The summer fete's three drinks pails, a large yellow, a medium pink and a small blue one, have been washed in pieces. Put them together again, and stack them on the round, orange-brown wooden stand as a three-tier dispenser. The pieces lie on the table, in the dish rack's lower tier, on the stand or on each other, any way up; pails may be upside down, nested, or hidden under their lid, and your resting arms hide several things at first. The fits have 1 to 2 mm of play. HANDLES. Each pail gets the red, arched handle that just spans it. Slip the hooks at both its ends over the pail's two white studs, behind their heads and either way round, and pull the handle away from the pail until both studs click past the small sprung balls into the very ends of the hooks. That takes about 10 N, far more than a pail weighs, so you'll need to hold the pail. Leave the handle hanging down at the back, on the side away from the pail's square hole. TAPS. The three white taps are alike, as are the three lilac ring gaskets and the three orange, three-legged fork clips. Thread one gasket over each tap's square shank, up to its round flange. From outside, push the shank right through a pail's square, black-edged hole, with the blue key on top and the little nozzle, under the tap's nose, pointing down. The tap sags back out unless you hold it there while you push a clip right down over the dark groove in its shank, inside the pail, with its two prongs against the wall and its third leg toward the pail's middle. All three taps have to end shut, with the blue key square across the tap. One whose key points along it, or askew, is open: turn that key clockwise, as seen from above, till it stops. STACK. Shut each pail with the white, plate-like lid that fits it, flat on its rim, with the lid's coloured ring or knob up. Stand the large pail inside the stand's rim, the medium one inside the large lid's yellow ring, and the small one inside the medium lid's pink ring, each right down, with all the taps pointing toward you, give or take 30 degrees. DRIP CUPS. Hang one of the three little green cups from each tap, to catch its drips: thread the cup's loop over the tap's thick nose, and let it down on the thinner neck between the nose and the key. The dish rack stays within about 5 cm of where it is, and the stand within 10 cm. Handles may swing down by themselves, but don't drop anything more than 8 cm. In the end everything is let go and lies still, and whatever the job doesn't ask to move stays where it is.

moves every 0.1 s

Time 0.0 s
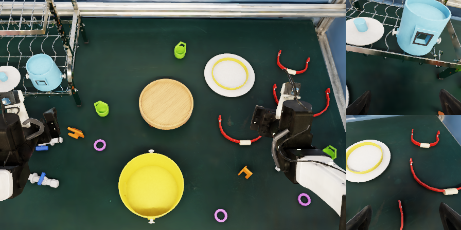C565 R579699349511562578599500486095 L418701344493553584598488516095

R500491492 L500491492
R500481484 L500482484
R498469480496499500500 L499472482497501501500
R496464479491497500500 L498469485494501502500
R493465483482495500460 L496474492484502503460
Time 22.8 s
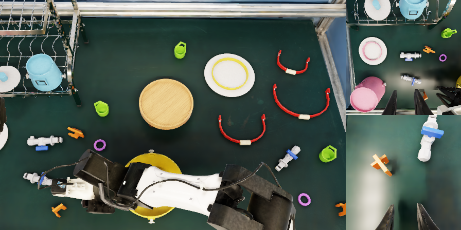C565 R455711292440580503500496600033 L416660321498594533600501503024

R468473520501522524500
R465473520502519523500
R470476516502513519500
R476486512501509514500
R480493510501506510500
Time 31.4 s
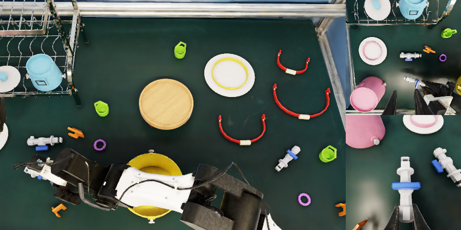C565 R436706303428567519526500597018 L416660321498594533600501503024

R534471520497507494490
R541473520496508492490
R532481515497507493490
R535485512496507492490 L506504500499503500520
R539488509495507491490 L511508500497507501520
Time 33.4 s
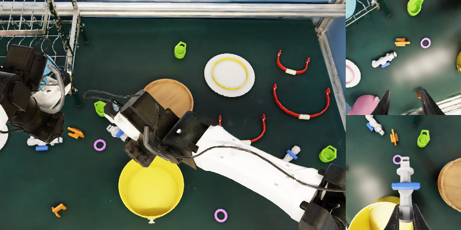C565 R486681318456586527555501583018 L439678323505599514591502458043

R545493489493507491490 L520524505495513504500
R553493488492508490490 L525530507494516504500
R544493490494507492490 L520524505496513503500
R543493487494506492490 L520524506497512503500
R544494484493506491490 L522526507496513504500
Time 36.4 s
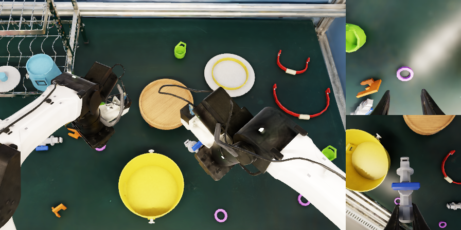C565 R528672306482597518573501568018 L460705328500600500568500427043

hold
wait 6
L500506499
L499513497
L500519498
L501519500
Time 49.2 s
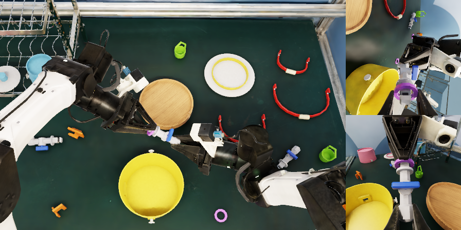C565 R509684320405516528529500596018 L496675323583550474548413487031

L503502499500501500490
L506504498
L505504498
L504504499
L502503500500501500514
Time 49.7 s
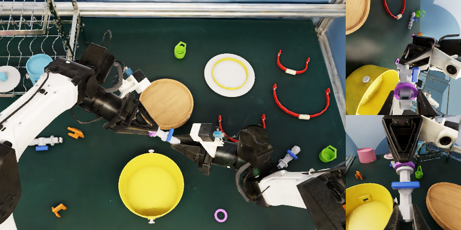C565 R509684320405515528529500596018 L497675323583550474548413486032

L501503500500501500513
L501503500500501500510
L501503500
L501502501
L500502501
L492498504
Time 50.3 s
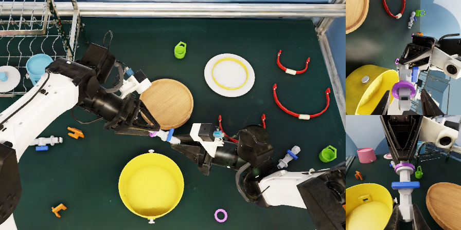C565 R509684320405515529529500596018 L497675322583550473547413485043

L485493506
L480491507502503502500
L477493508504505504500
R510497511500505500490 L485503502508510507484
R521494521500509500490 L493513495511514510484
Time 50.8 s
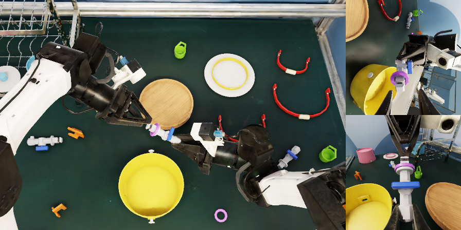C565 R509684320406515529529500596018 L493670325582551473546414477036

R521495521500509500490 L496516493509512510491
R524493521499509500490 L498518493508512510500
R526494521498510500490 L499518494509512510500
R533492525498512499490 L500518496510512510500
R524494517498509500490 L499515497508509508500
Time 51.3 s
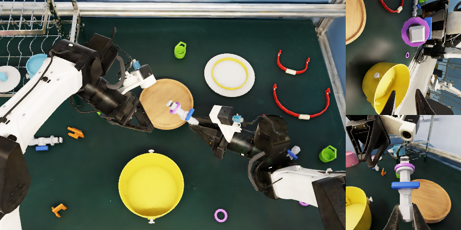C565 R521680332412514545545499589018 L495674322572561468547422458027

R525495515498509500490 L499515498508509508500
R528497516497510500490 L499515499509510509500
R537494521497512500490 L500516499510512509500
R527494515498509500490 L499515499507510508500
R527494513498509500490 L498515498507510509500
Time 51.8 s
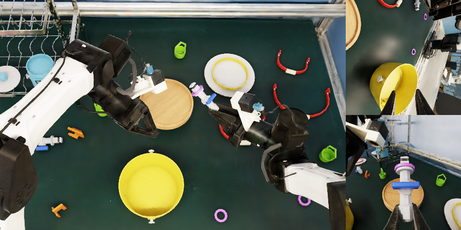C565 R533677340419514557558499582018 L497676321565568466544430444027

R529495511497509500490 L497515499508510509500
R538493515497512500490 L498515498510512509500
R529494511498509500490 L498513498507510508500
R528494509498509500490 L497514499507510509500
R531495508497510500490 L497515500508511509500
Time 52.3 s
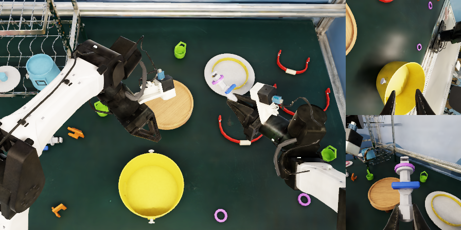C565 R545674346428515568568499573018 L499679320557575466540438432027

R540492511498512500490 L497515499509513509500
R529493508499509500490 L496513499507510508500
R528494506498509500490 L497514498509513509500
R529495504498509501490 L497515498511516510500
R525495503498507501490 L497514500509513509500
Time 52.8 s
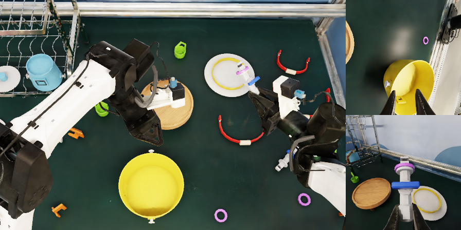C565 R557672349437515576577499564018 L500681319549581466532448421027

R514497502499504500490 L497514498510515510500
R503500500 L495515499511517511500
R500500499 L496515499513520511500
L497515498513522512500
L496515498513523512500
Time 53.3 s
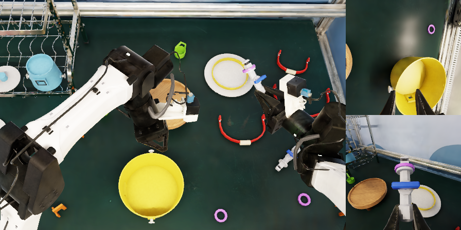C565 R561671350440515578579500561018 L503683316535588469515462409027

L496514499513524512500
L494514500513524513500
L494513500513524513500
L494512501513524513500
L493511501513524513500
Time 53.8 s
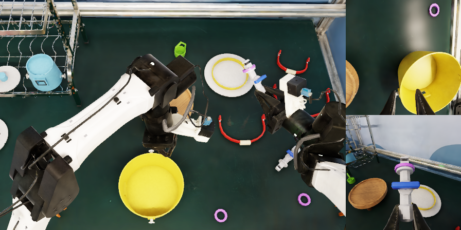C565 R561671350440516578579500561018 L506686314519595476489477403027

L493510502513524513500
L493510502512524514500
L494510503511523513500
L494511503511521513500
L491512503508515511500
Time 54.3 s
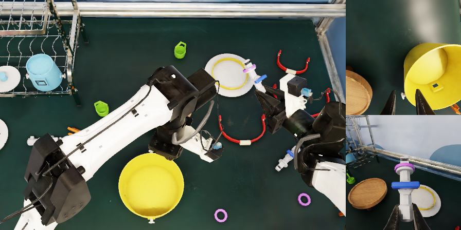C565 R561671350440516578579500561018 L508688313504599487460489409027

L490513504506510510500
L489515505504506508500
L490516505503503508500
L491513505502502507500
L493509506502501505500
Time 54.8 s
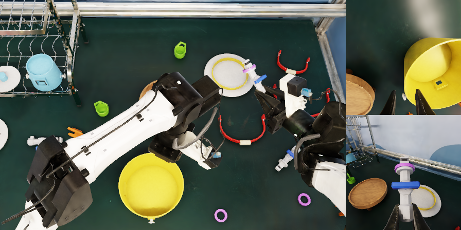C565 R561671350440516578579500561018 L507690312499599490453490412027

L493508506502500505500
L493508505502500505500
L493508505502500505500
L493508504501500505500
L495507502500500504500
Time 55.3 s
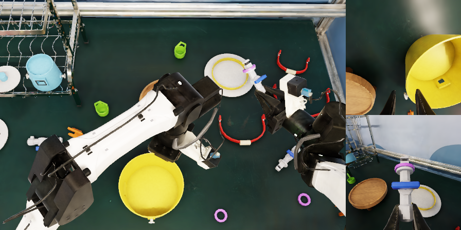C565 R561671350440516578579500561018 L507691313497600491453491412027

L496504500
L498501499
L498499499
L499499498
L499499498
L499499498
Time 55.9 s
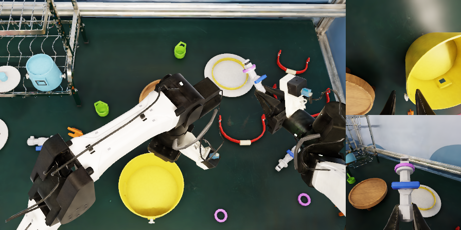C565 R561671350440516578579500561018 L506692314494599491453490412027

L499499499
hold
hold
hold
hold
L500505499
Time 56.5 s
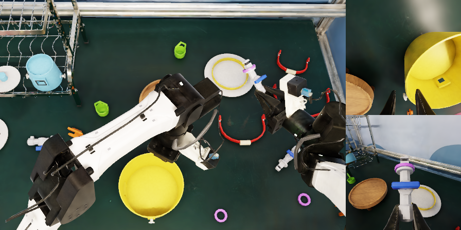C565 R561671350440516578579500561018 L505692313494599491453489412027

L499509498499499500500
L499509498
L503506501
L505506502502499497500
L505505502502499496500
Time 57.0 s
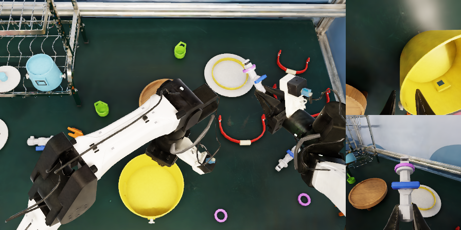C565 R561671350440516578579500561018 L503697312490599488454485413027

L505504502502499496500
L506503503503499496500
L507501503503499495500
L506498503503499495500
L506495503503499495500
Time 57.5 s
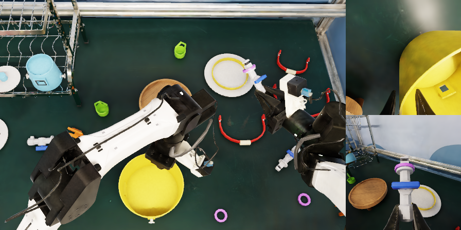C565 R561671350440516578579500561018 L503702311490599487454484413027

L507492503503499495500
L506490503503499495500
L506490503503499496500
L506490503503499496500
L505490502502499496500
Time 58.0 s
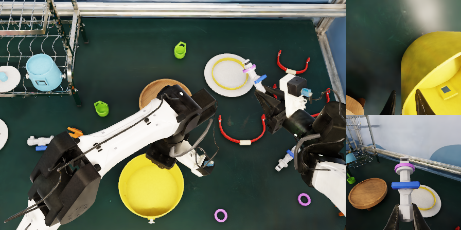C565 R561671350440516578579500561018 L504701312491599489454486413027

L504491502502499497500
L503494501
L502498500
hold
hold
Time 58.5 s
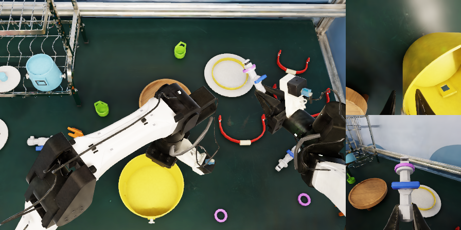C565 R561671350440516578579500561018 L504699312493599490454488412027

L501500501500499499472
L501501501500500499472
L501501501500500500491
hold
hold
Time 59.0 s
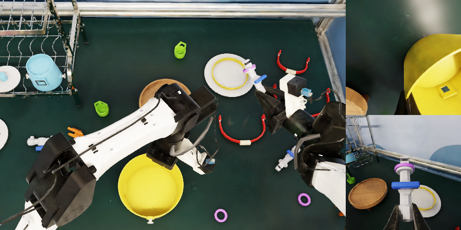C565 R561671350440516578579500561018 L505699312494599490454489412003

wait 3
L500496500
L499492500
L498483499
L495477496498500502497
L492484494497500503497
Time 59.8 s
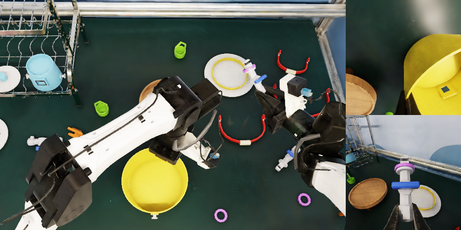C565 R561671350440516578579500561018 L507693314498600494454494411003

L490494492496500505497
L490501491496500505497
L492501493497500504497
L494502495497500503497
L494502495497500503497
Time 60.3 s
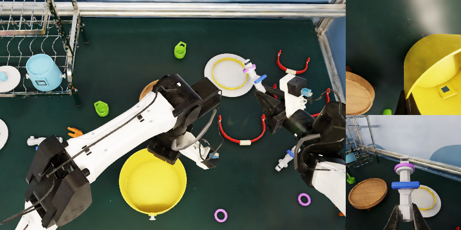C565 R561671350440516578579500561018 L506692313496600492454491412003

L495502496498500503497
L497502497
L498502499
L499502500
L500502500
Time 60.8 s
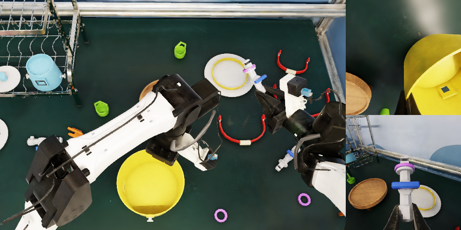C565 R561671350440516578579500561018 L505691312494599491454489412003

L501502500
L500502501
L500502501
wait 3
L496499502501494500497
L493497502501489500497
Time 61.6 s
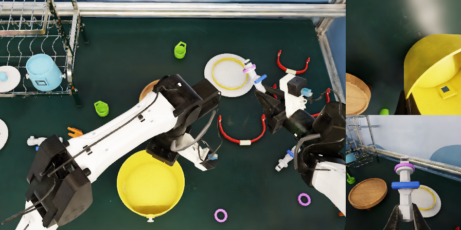C565 R561671350440516578579500561018 L504692312493599490456488411003

L488496503502481500497
L483493505502476500497
L481487508504473498497
L482481509506471497497
L483480507507471496497
